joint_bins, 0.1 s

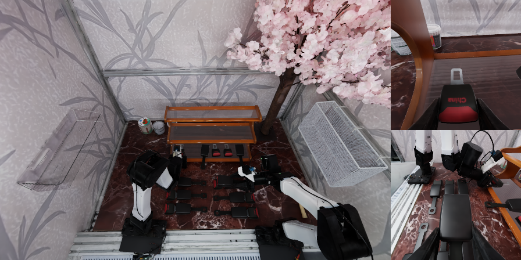R joints 13 72 32 -19 -66 -56, 195 -100 145, -1 94 -35, 100 1 -1, 45. L joints -26 113 25 67 -23 -9, 390 183 41, 94 -3 -35, -3 -100 0, 49. Camera -125 51 905, 63 5 -77, 6 -100 -1

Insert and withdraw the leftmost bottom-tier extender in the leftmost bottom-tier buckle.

136 128 125 149 135 146 0 127 114 126 109 126 127 16
